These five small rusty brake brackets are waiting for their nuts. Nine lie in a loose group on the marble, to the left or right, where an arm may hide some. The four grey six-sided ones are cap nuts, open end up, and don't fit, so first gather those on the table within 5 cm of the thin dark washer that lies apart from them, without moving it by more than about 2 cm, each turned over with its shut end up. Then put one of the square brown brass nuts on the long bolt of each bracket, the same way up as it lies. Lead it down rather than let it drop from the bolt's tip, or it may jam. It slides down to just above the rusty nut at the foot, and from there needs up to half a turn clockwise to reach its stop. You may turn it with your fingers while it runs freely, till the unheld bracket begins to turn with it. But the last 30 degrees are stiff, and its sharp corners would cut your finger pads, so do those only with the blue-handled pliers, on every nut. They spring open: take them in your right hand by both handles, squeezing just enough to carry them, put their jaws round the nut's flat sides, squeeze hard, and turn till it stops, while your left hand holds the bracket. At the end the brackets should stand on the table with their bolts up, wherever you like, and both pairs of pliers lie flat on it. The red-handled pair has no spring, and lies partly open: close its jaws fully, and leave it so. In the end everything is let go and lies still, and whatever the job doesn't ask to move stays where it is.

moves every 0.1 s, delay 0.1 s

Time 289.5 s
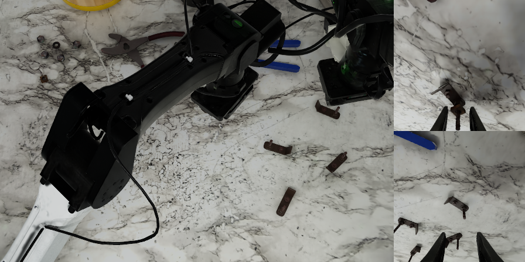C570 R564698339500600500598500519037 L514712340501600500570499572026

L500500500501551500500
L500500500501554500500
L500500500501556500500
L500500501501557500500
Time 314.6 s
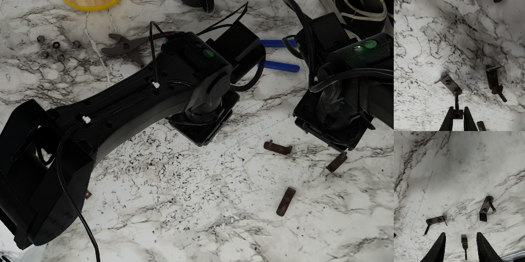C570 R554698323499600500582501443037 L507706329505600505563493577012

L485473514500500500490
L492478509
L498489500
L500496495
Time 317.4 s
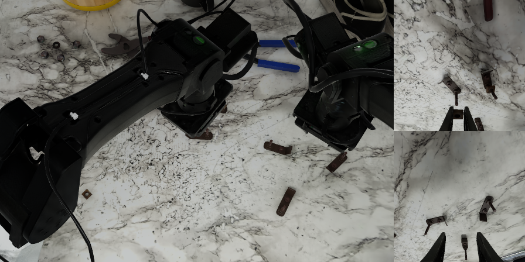C570 R554698323500600500582501443037 L505702331505600505564493577012

L505506496
L504507496
L503508496
L502510495
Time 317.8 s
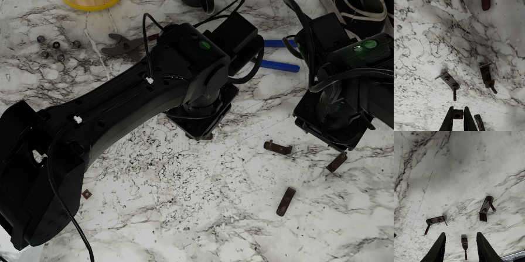C570 R554698323500600500582501443037 L507702330506600506564491576012

L501512496
L499513497498498502490
L498514497
L498514497498498502490
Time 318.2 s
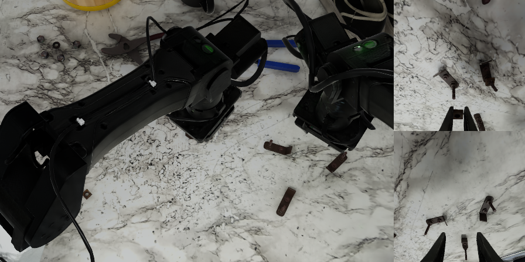C570 R554698323500600500582501443037 L508703329507600506564491576012

L498514497498498502490
L498513497498498502490
L497512497498498502490
L497512497498498502490
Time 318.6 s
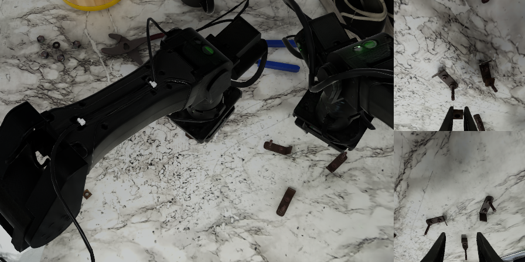C570 R554698323500600500582501443037 L508703330507600507564490576012

L497512497498498502490
L498510498498498502490
L498508499
L499507499
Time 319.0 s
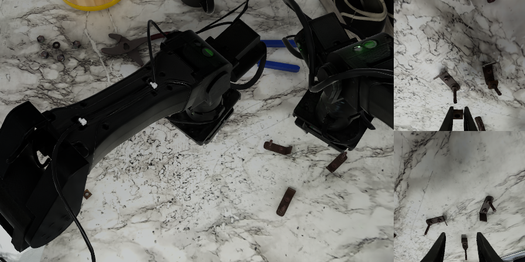C570 R554698323500600500582501443037 L508704329507600506563491577012

L499507499
L499506499
L499503499
hold
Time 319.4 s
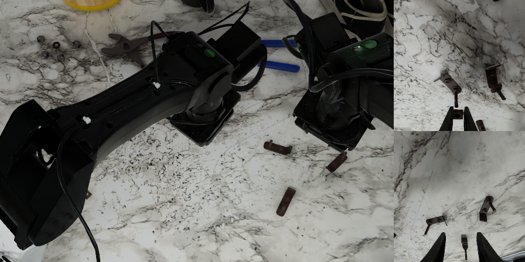C570 R554698323500600500582501443037 L507706329505600505563493578012

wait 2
L499503500
L499506499499500501490
L499506499
L499507500499500502490
L499510499498500502490
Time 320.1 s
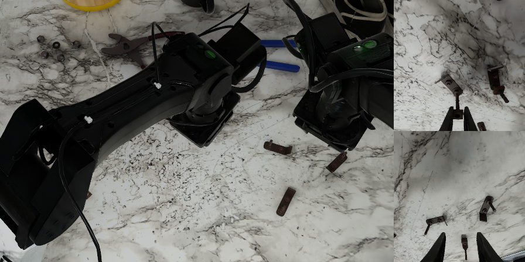C570 R554698323500600500582501443037 L507707328505600504563494578012

L498511499498500502490
L498514499497500503490
L500500500500500500490
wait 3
L500499500
L500497500
L501494501501500499490
L501490501502500498490
L501486502503500497490
L502482502504500496490
L502480502504500496490
L502478502504500496490
L496477508503500497490
L490476513502500498490
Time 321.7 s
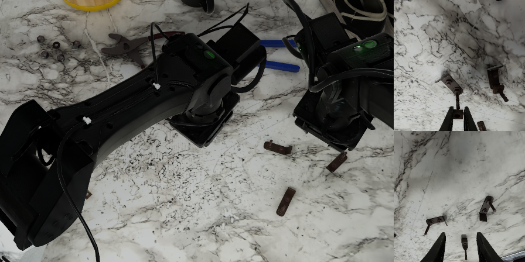C570 R554698323500600500582501443037 L507706328505600505563493578012

L486475515501500499490
L484474516501501500490
L490482509
L498490500
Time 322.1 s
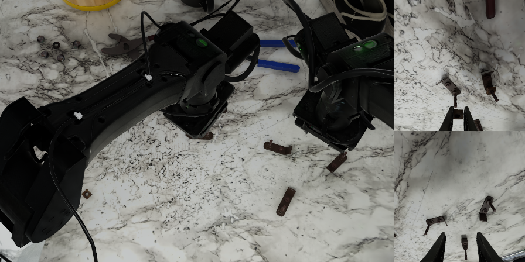C570 R554698323500600500582501443037 L504703332505600505562493578012

L501495498
L500497499
L500497499
L500496500
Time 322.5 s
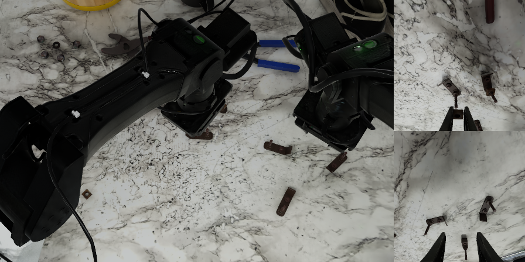C570 R554698323500600500582501443037 L504703331504600504562494578012

L501494501
L501494502
L501494502
L501494502
L501494502
L501494502
L501494501
L501495501
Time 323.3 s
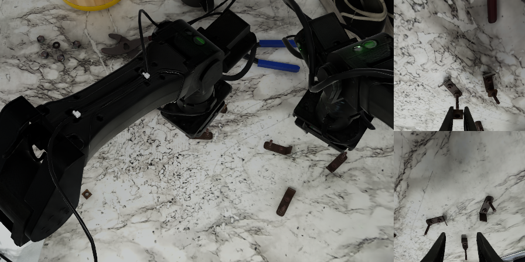C570 R554698323500600500582501443037 L504703331504600504563494578012

L501495501
L501495501
L500495501
L500496501
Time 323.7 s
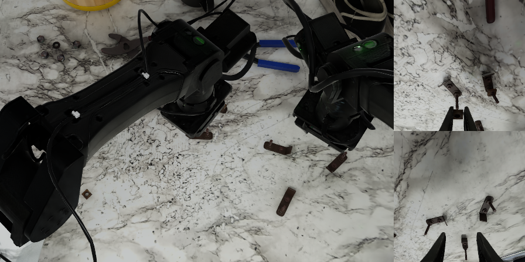C570 R554698323500600500582501443037 L504703331505600505563493578012

L500498501
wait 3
L501501499
L503502498
L506504496
L508506494
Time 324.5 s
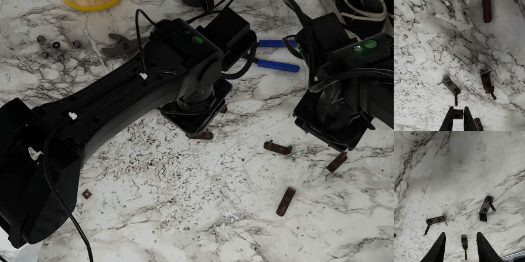C570 R554698323500600500582501443037 L504702331505600506563492577012

L507507494
L505509494
L503512495498498501490
L501513496498497501490
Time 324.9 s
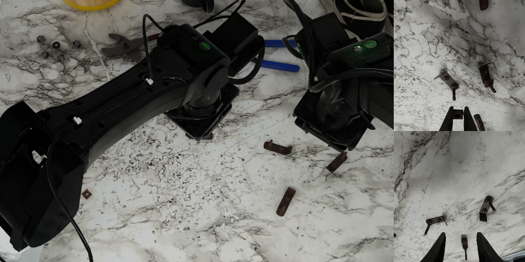C570 R554698323500600500582501443037 L507702330506600507565491576012

L500514496498497501490
L499515496498497501490
L498514496497498502490
L499512497498498501490
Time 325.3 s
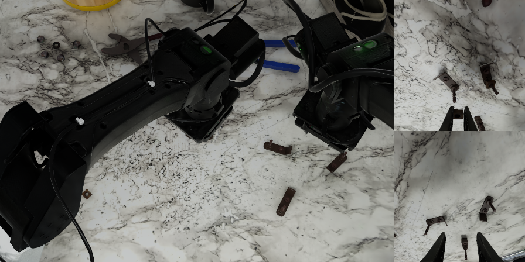C570 R554698323500600500582501443037 L507704330507600507564491576012

L499510498498498501490
L499510497498498501490
L499510497497498502490
L498510496497498502490
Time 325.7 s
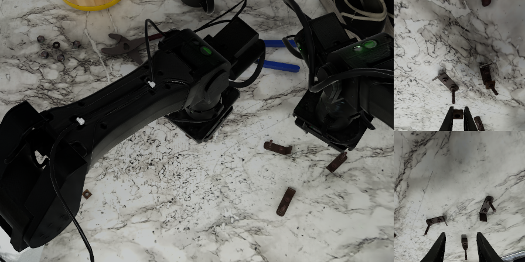C570 R554698323500600500582501443037 L507704330507600507564490576012

L498510496497498502490
L498509497497499502490
L498509497497499502490
L499508497
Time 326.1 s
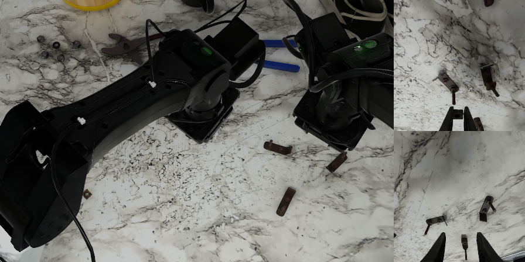C570 R554698323500600500582501443037 L507705330506600506563491577012

L499504498
L499500498
hold
hold
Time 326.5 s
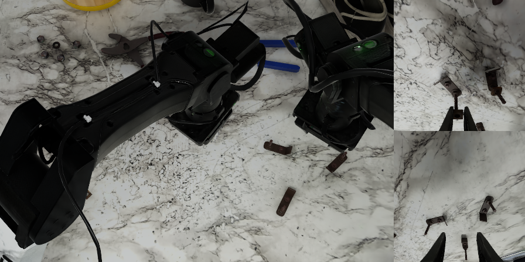C570 R554698323500600500582501443037 L507706329505600505563493578012

hold
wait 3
L501496500
L502493500
L502494500
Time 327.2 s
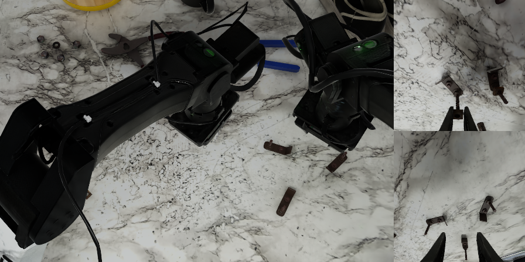C570 R554698323500600500582501443037 L506706329504600504563494578012

L503495501
L504497503
L504498503
L504498503502500498490
L504498503
L504498503
L504498503
L504498503
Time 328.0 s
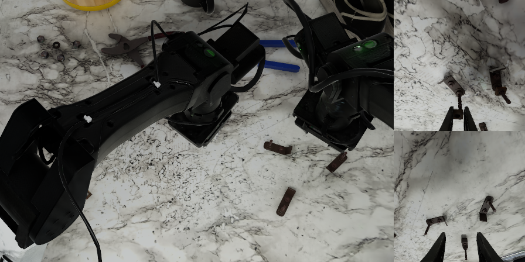C570 R554698323500600500582501443037 L506706328504600504563495578012

L503498503
L502498502
L501498501
hold
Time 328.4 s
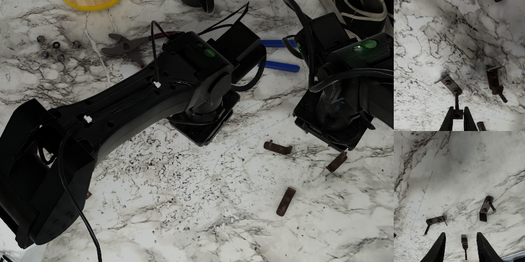C570 R554698323500600500582501443037 L507706329505600505563493577012

hold
hold
L499502499
L499505499499500501490
L499505499
